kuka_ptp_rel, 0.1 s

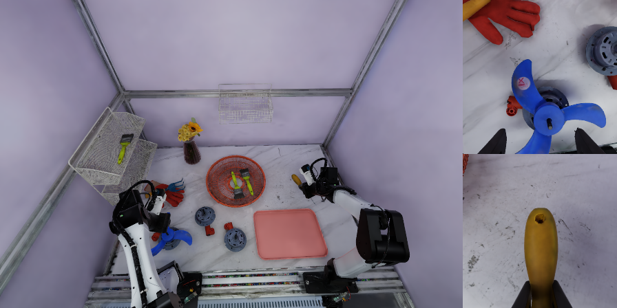R joints -4 92 52 -13 -19 -23, 397 -276 75, 59 28 -76, 42 -91 -1, 20. L joints 29 57 58 -73 13 36, 187 363 170, 37 -6 -93, -16 -99 0, 61. Camera -109 88 906, 66 -1 -75, -1 -100 0

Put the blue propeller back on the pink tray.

R: GRIP(0.0)
L: PTP_REL {A1 0.43, A2 -0.78, A3 -1.46, A4 0.07, A5 -0.10, A6 0.89}
L: GRIP(67.0)
